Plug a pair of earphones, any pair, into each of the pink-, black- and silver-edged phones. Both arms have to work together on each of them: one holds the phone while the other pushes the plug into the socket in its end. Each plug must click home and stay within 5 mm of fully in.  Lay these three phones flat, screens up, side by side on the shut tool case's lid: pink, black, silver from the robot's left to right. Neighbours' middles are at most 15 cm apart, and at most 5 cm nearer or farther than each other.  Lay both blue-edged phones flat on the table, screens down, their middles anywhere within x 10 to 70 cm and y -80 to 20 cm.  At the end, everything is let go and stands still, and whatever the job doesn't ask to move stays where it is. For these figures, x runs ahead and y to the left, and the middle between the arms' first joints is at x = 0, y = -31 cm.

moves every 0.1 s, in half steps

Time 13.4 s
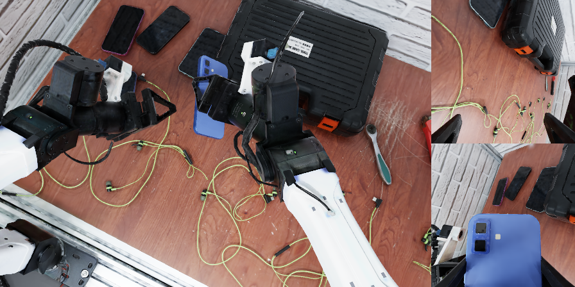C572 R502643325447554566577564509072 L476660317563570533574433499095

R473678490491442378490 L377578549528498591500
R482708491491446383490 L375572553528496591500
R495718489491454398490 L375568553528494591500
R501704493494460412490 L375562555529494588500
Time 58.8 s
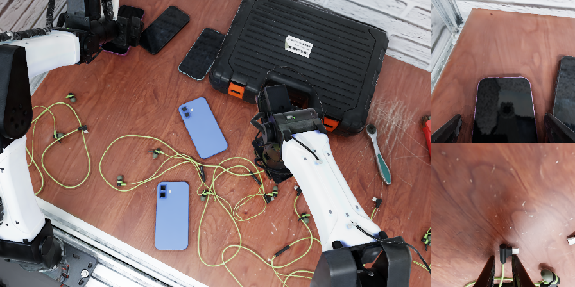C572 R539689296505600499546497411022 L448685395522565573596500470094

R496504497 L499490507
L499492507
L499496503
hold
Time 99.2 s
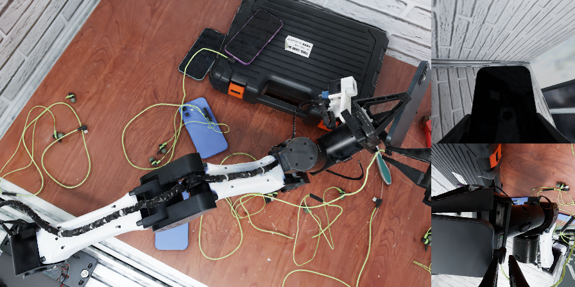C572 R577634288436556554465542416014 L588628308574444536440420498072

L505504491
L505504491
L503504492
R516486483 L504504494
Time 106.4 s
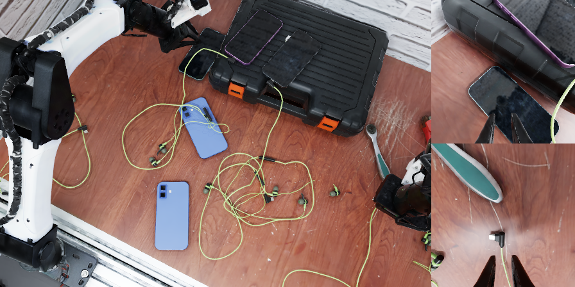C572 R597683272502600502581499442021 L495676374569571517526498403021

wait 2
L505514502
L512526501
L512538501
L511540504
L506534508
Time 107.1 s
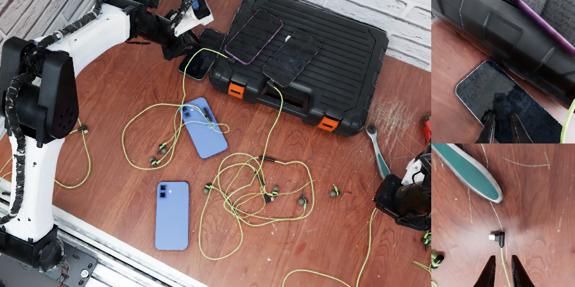C572 R597683272502600502581499442021 L496683372568572515525496403021

L504528514506496499500
L501524511503496501500
L498524505499496503500
L492534497494496507500
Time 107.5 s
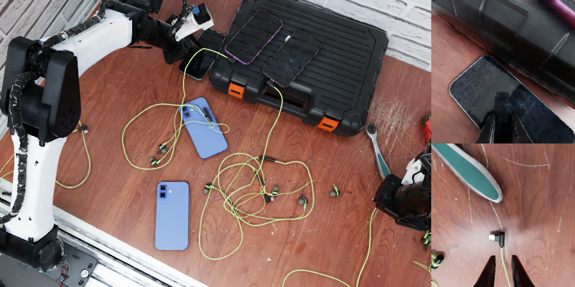C572 R597683272502600502581499442021 L496686372569571515525496403021

L486550489489494510500
L471550494489494510500
L453548500489494510500
L437546503489494510500
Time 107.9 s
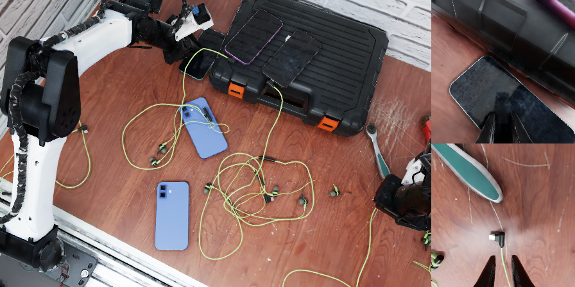C572 R597683272502600502581499442021 L496686372569570514524496403021

L424546507489494510500
L410546511488494512500
L408544512488494512500
L414540510489496514500
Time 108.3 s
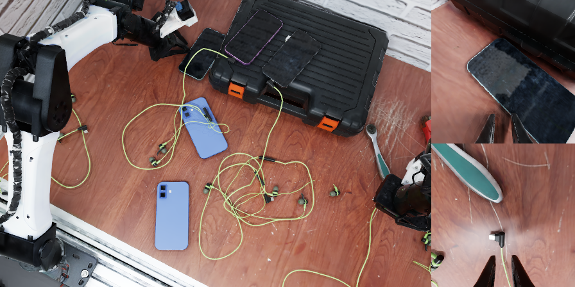C572 R597683272502600502581499442021 L488687375570570514525495403021

L418538510491496513500
L425526514494496512500
L425528514494496512500
L441528510493494512500
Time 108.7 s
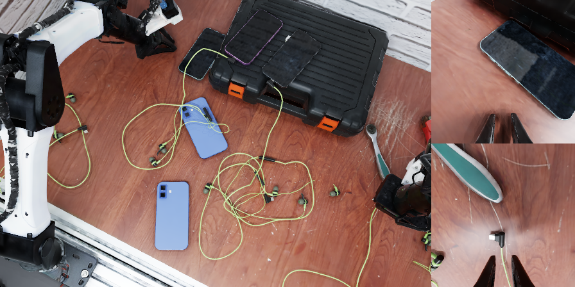C572 R597683272502600502581499442021 L479688377570570513524494403020

L458528504493494512500
L475510508498496510500
L484492514503496507500
L485414516505496506500
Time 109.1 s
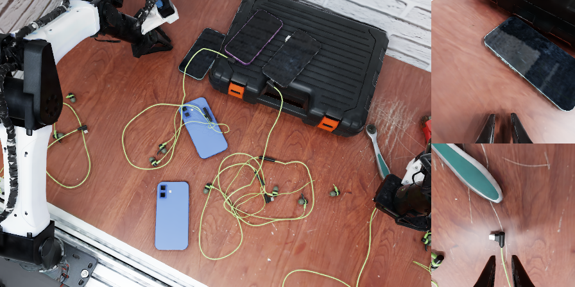C572 R597683272502600502581499442021 L477688377570570513524494403020

L487338519506496504500
L489332514513474498500
L488356499515450495500
L485430474512426492500
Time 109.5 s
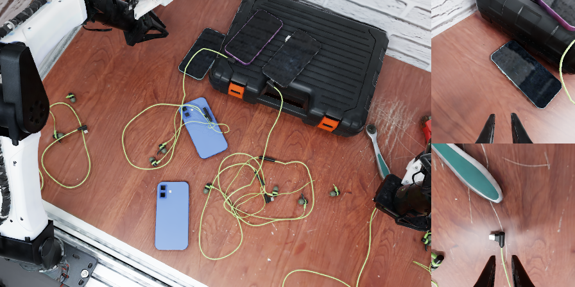C572 R597683272502600502581499442021 L475673374568570520535494406020

L490468498521408488500
L499484521531400485500
L498480538538394482500
L493464556542404482540
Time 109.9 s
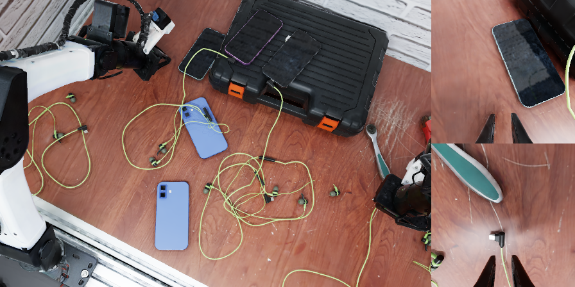C572 R597683272502600502581499442021 L476685364553573543568494427029

L489448565544416481540
L485424571542440482540
L484416565537458485536
L484418556530472488527
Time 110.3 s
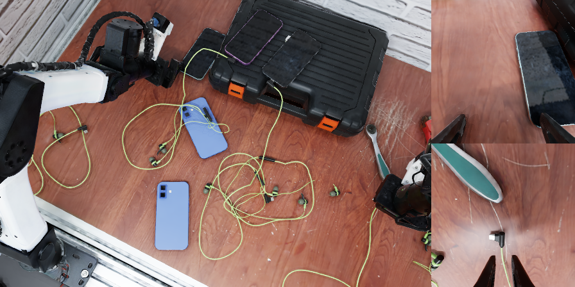C572 R597683272502600502581499442021 L477686367544567560582498443086

L487426544524480491509
L489434534521484492500
L490438531519488493500
L492444526517490494500
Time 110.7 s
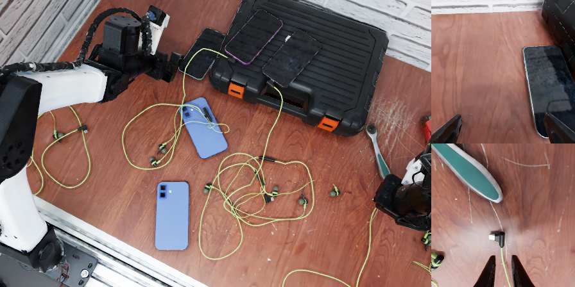C572 R597683272502600502581499442021 L476681370541561567586499449094

L495460518512494497500
L495480509506496499500
L497498504
L498504501
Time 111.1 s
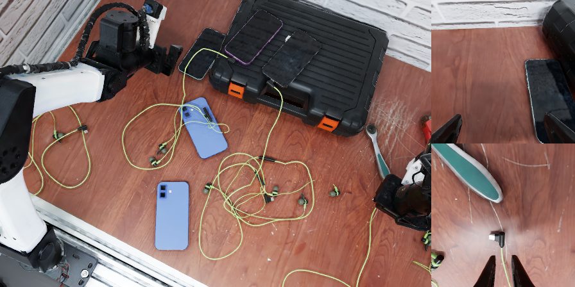C572 R597683272502600502581499442021 L476676372540557571587500451094

L499504498
L499504498
L499504498
L500504500
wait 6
L506502504496512502460
L512502507495526504460
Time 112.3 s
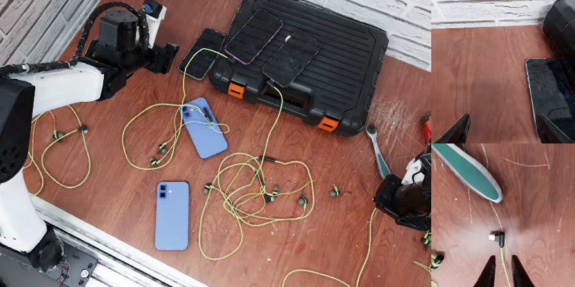C572 R597683272502600502581499442021 L475676373541558570586500450066

L527500514493548508460
L538510515487566510465
L551530505481582516474
L557544489475590518491
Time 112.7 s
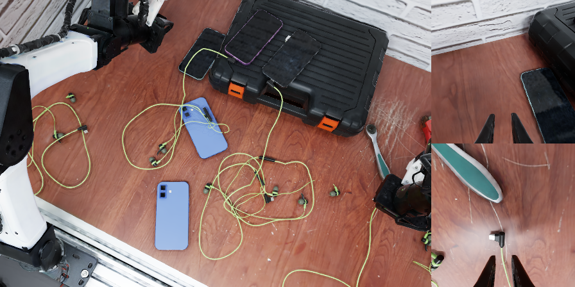C572 R597683272502600502581499442021 L479670382555560558570504429021

L583558461474592519500
L605566437474592519500
L595574424476574516500
L584576420477560511500
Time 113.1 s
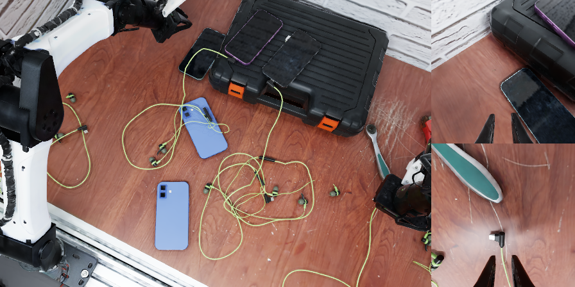C572 R597683272502600502581499442021 L490672383566566536543506410021

L554576428479540508500
L531568450484524503500
L520564462487514502500
L516562473488510499500
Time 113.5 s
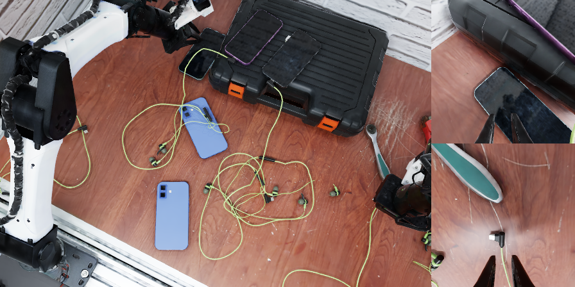C572 R597683272502600502581499442021 L496679376567570523529503404021

L511574466485508501500
L504586463480506505500
L497596453475506508500
L491600449472504511500
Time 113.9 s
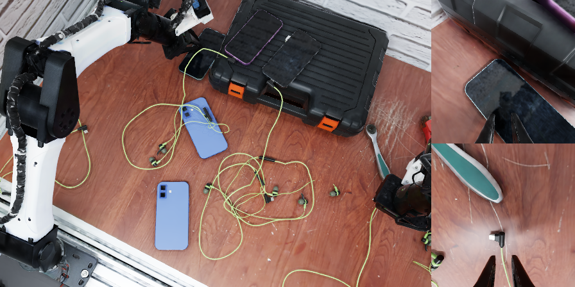C572 R597683272502600502581499442021 L496684375566572520529500404021

L485606441468504513500
L481610436467502515500
L478616431465502519500
L473628424461502521500
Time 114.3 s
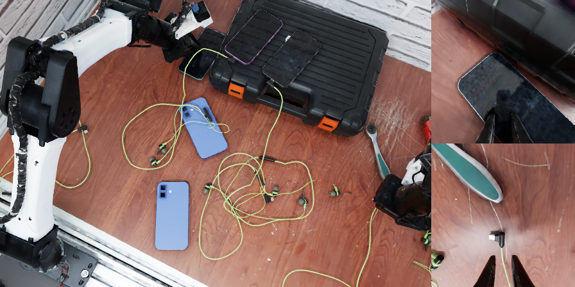C572 R597683272502600502581499442021 L495687374566573518529498404021

L466626428461502521500
L461624432463502520500
L454624435463502520500
L450622437463502520500
L442622439463502520500
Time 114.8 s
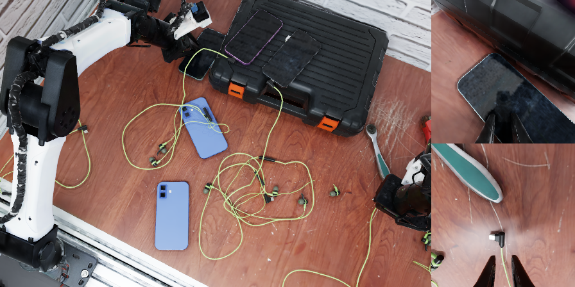C572 R597683272502600502581499442021 L495687374567572517527498404021

L436620444463500520500
L440620442461498521500
L448620441462498522500
L456620439462498522500
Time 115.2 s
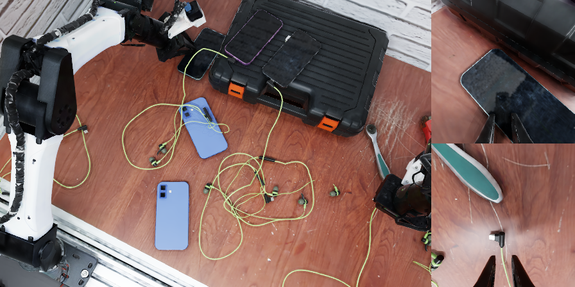C572 R597683272502600502581499442021 L492687374568571516526497403021

L460618439463498524500
L460618439465498523500
L460618439465498523500
L460620439465498523500
L460618439465498523500
L455634433455496526500
L450650426447496527500
L444660423441496530500
L436670420438496532500
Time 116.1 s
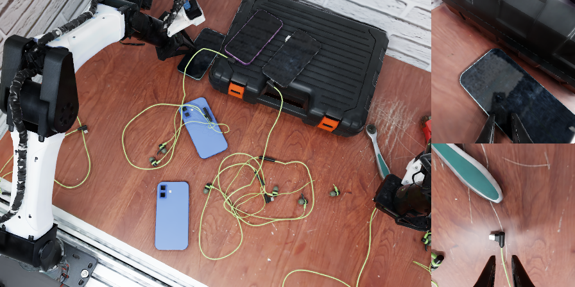C572 R597683272502600502581499442021 L492687374570571512525492404021

L432668422443496534500
L427666426447496534500
L424666428451496537500
L418664430454494537500
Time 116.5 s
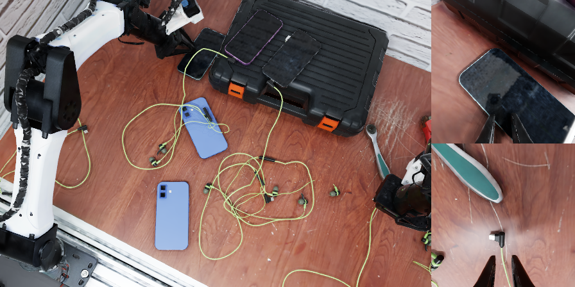C572 R597683272502600502581499442021 L492687374572569508524487404021

L420664429454494539500
L422664429454494539500
L426664429454494539500
L428664428457494540500
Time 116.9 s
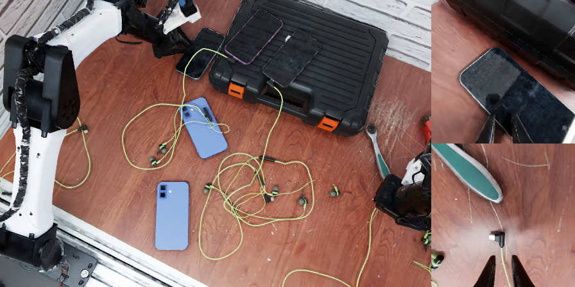C572 R597683272502600502581499442021 L491687375572569508524487404021

L430664427457494540500
L430664427457494540500
L430664427457494540500
L430664427457494540500
L422664433456494538500
L415664438456494538500
L401662445458494538500
L390660450458494538500
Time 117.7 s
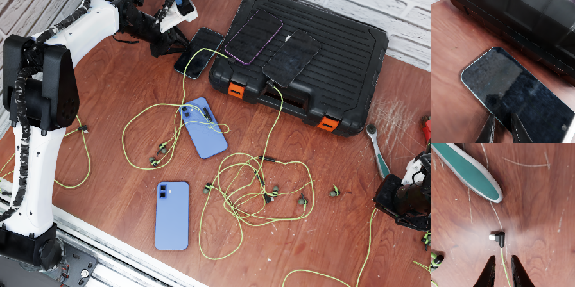C572 R597683272502600502581499442021 L489687375572569507523486404021

L381658455460494537500
L380656457460494537500
L385656457461496539500
L395648455463498533500
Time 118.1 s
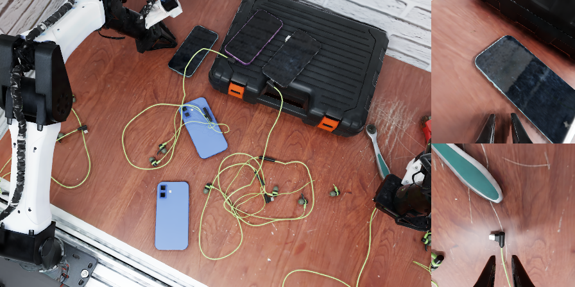C572 R597683272502600502581499442021 L479688380572569508523486404020

L404646451461496534500
L409646448458494533500
L428624455464494531500
L445602464470494525500
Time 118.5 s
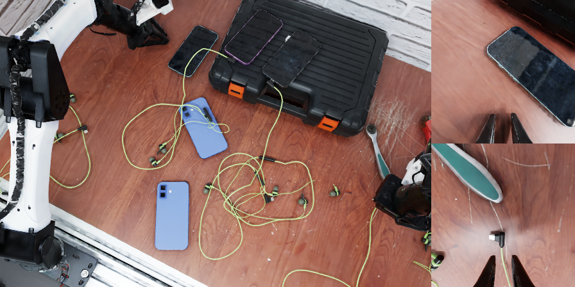C572 R597683272502600502581499442021 L474688382572569508523488403020

L459568475480494518500
L472536491488494512500
L480508500496496506500
L487478510503496501500
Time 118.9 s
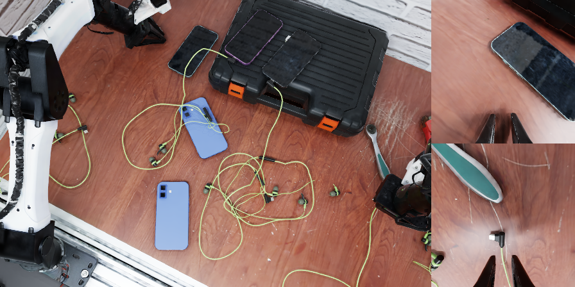C572 R597683272502600502581499442021 L472688382570571509524489404020

L492404506
L498328501
L506340490504482494500
L505418460495478494500
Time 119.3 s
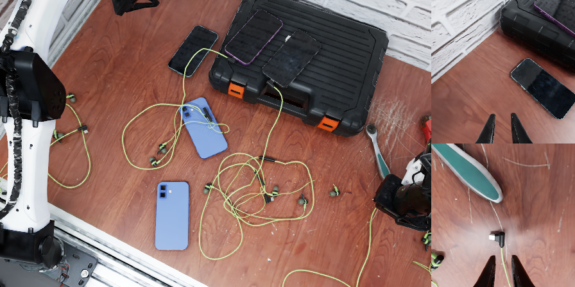C572 R597683272502600502581499442021 L471663390571567522527503404020

L506518424479458492500
L514542456499440489500
L520532477521424488500
L530504497537416485500
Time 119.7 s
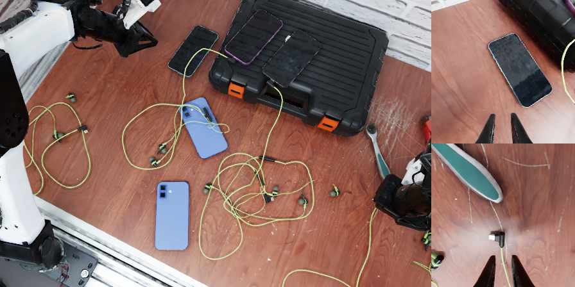C572 R597683272502600502581499442021 L470675370562573530554489416020

L528486518545412483500
L519486531543422484540
L509492533537434485540
L501484535529454486540
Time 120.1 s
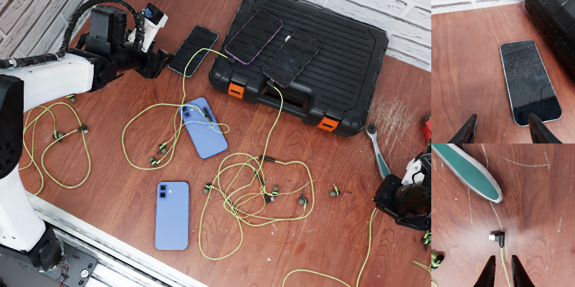C572 R597683272502600502581499442021 L474680368549566558578498437064

L498476529521470488536
L499472525515482490527
L502480513510490493509
L504490503506496495500
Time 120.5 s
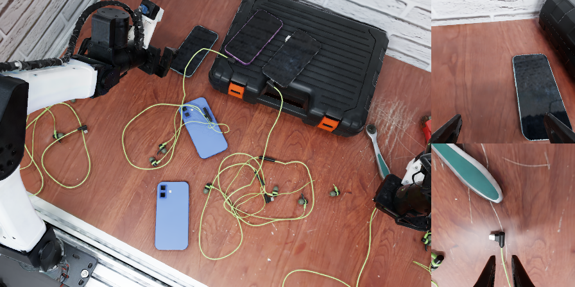C572 R597683272502600502581499442021 L473677372544560567583500445094

L504494498
L503496496
L503496496
L502494499
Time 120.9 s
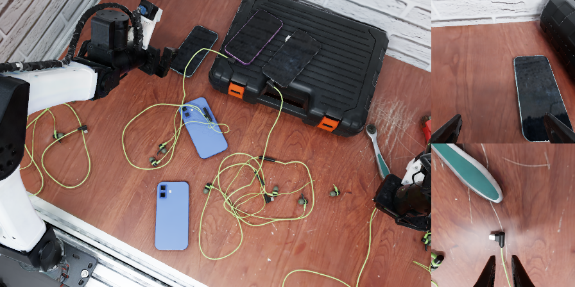C572 R597683272502600502581499442021 L473677372544558568584499446094

L502494499
L502496499
hold
hold
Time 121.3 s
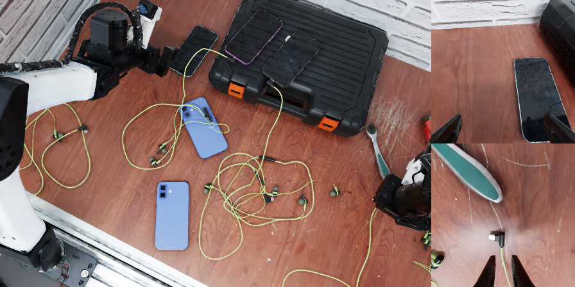C572 R597683272502600502581499442021 L473677372545558568584499446094

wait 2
R497504499500502500500 L520510504499508503500
R495510498500504500500 L540516510499514503500
R492516497 L561526517498522501500
R492522497 L576540524498528501500
R495524498 L570554513495526503500
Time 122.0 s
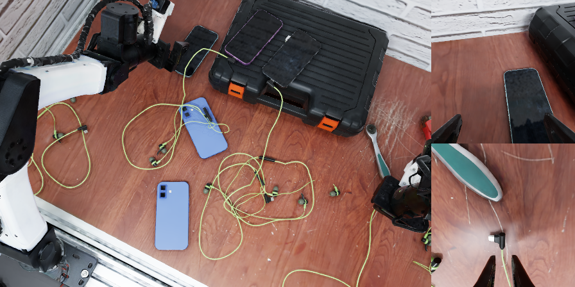C572 R597685271502600502580499441021 L482676375550555566580500439094

R496524500 L560556500491520504500
R497528499 L551544491493514503500
R497530499 L547534491495510503500
R497522499 L542534491495508503500
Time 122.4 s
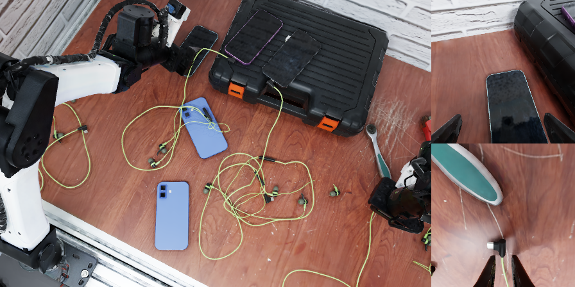C572 R597688271502600502580499440021 L489679374555556562575500434094

R497514499 L539536493495504503500
R497508499 L526534499495502503500
R497508499 L517530503495500503500
R496508497 L508528507
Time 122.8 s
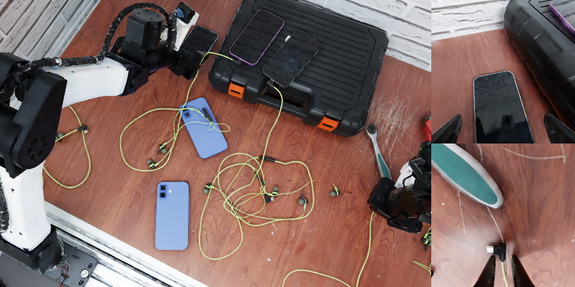C572 R597689272503600503580500440021 L493680372556556561574500433094

R496506497 L504526509
R496504497 L503530507
R497502499 L503530507
L502526504
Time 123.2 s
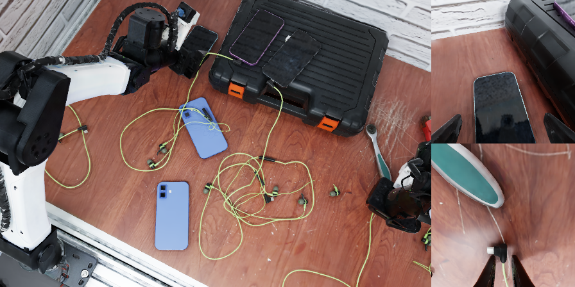C572 R596690272502600502580499440021 L493682373555557561574500433094

L500518500
L500506500
hold
L499504498
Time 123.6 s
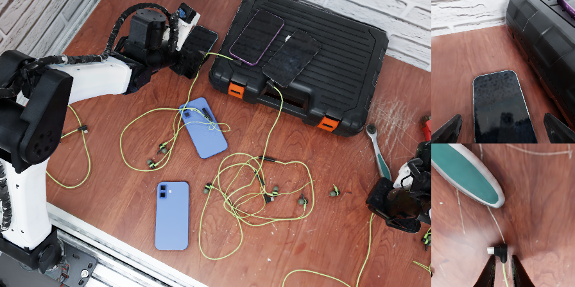C572 R596690272502600502580499440021 L493683374555558561575499433094

L499506498
L499504498
L501504497
hold
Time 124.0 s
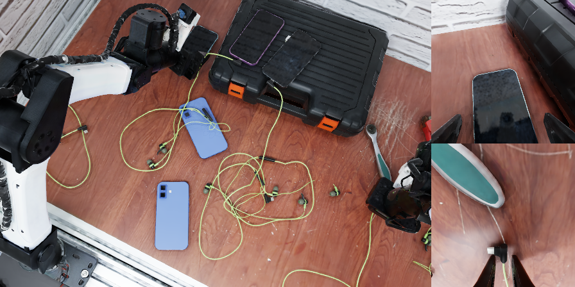C572 R596690272502600502580499440021 L493683373555558560575499433094

hold
L501508497
L502518499
L502524499
L502528499
L504524500
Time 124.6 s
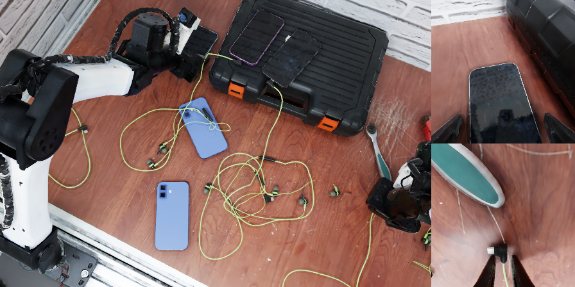C572 R596690272502600502580499440021 L493687373554560559575499433094

L504520500
L504510500
L504506498
L501506497
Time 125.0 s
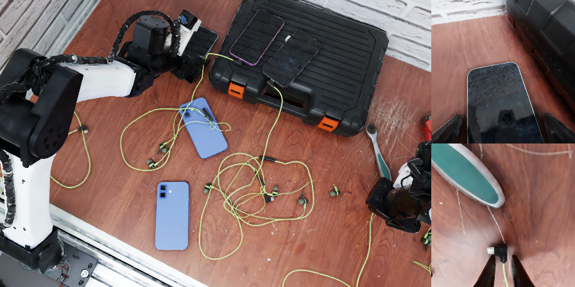C572 R596690272502600502580499440021 L494688374554558560575499433094

L501506497
L500506496
L500506496
L497506495
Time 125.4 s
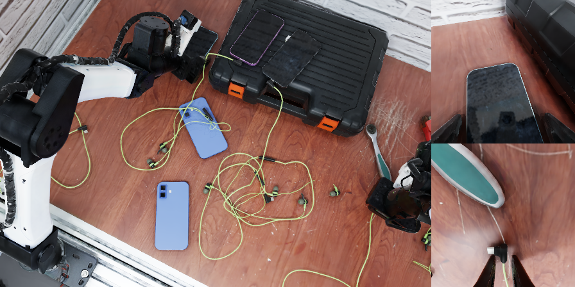C572 R596690272502600502580499440021 L494688374555557561575499433094

L498506496
L498506496
L498506496
L498506496
L498506496
L498506496
L498506496
L498506496
L498506496
L498506496
L498506496
L498506496
L498506496
L498506496
L498506496
L498506496
L498504496
L498504496
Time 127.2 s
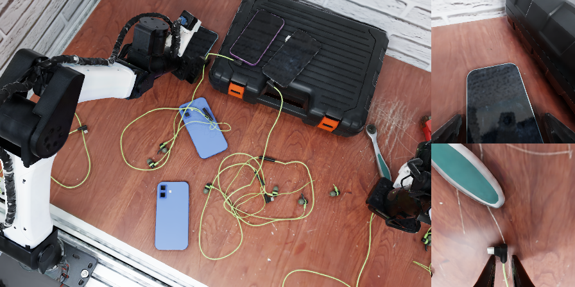C572 R596690272502600502580499440021 L494688374555557561575500433094

R501502502 L498506496498500501460
R501504502 L498508496499500503460
R501504502 L500508496498500501460
R501506502 L501508497496500502460
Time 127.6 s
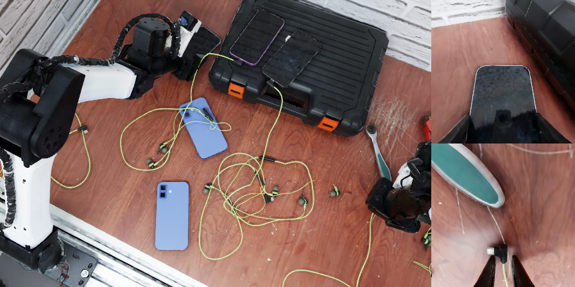C572 R596690271502600502580499440021 L494688374555557561574500433072

R501506502500502500479 L499508498496500502460
R501506502500502500479 L499508498496500502460
R504506498500502500493 L501508497
R504506498500502500495 L501508497
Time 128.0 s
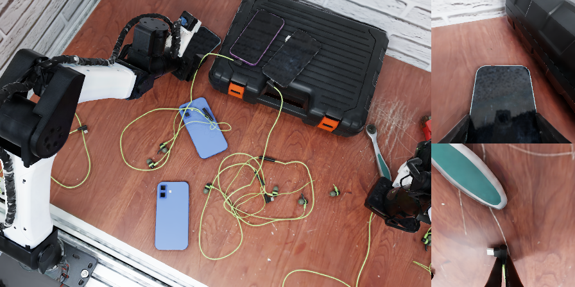C572 R596690272502600503580500440006 L494688374555557561574500433072

R504506498500502500495 L499508498
R504506498498502501495 L499508498
R504506498 L488450503
R504506498 L476392509
R504466498 L459380517
R501428497 L453374527505500496490
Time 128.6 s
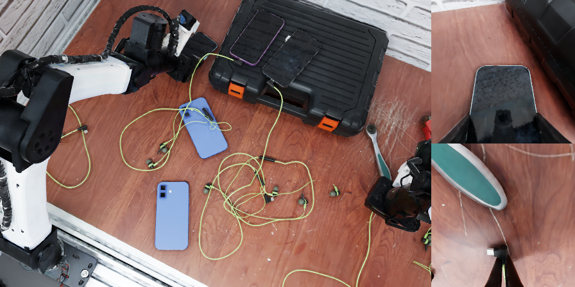C572 R596689272502600502580500440006 L490687370552566554574497433072

R500426500 L443372547517500490490
R498436496 L441368559525502488490
R497456488 L460342550530504488490
R497462488 L480316543533504486490
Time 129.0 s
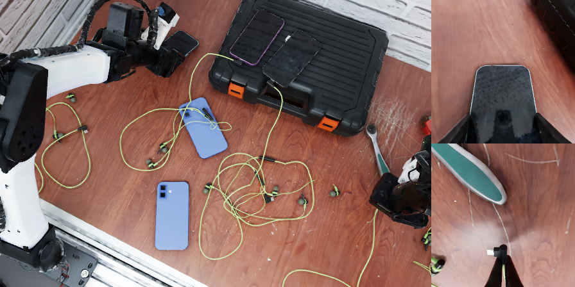C572 R596685272501600500580499440006 L480686371549570551576493436072

R500462496 L500316538535506486490
R502462499505500497495 L508322540539506484490
R502462499507500497495 L511348541538506486490
R501464502507500497495 L512370539536506487490
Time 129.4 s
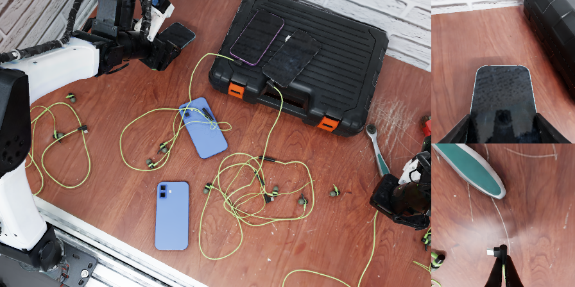C572 R596684271501600499580499440006 L478677371550570551576493435072

R502470504507500497495 L511378541536504487490
R501486502 L512376545538504486490
L513374547538504486490
R501504502 L513374547538504486490
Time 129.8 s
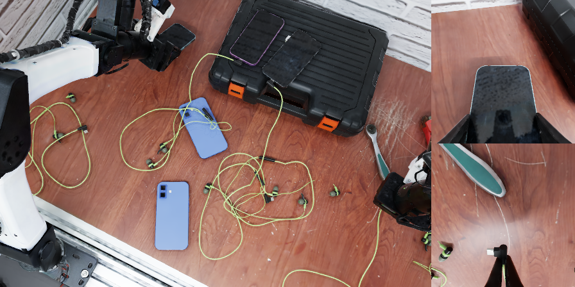C572 R596680272502600503580500440006 L478678370550570550575493434072

R501504502 L512380545536502487490
R501504502 L508400536530502488490
R501504502 L504436527523500492490
R501504502 L501478517511500495490
